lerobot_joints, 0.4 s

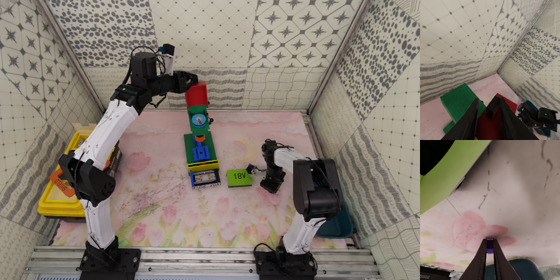R joints 5 103 59 -51 7 -49, 275 -301 16, -9 -13 -99, 81 -58 1, 13. L joints -22 115 127 -29 23 -16, 512 32 408, 66 -70 -26, -59 -71 39, 35. Camera -120 -50 883, 60 2 -80, 2 -100 0
{"right_j1.pos": 4.7, "right_j2.pos": 103.1, "right_j3.pos": 58.8, "right_j4.pos": -50.7, "right_j5.pos": 7.4, "right_j6.pos": -49.3, "right_grip.pos": 14, "left_j1.pos": -22.2, "left_j2.pos": 115.1, "left_j3.pos": 126.6, "left_j4.pos": -28.9, "left_j5.pos": 23.2, "left_j6.pos": -15.8, "left_grip.pos": 38}

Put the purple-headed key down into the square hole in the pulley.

{"right_j1.pos": 6.0, "right_j2.pos": 96.5, "right_j3.pos": 64.6, "right_j4.pos": -61.0, "right_j5.pos": 5.5, "right_j6.pos": -46.7, "right_grip.pos": 0, "left_j1.pos": -22.3, "left_j2.pos": 115.9, "left_j3.pos": 128.7, "left_j4.pos": -31.4, "left_j5.pos": 23.5, "left_j6.pos": -15.9, "left_grip.pos": 37}
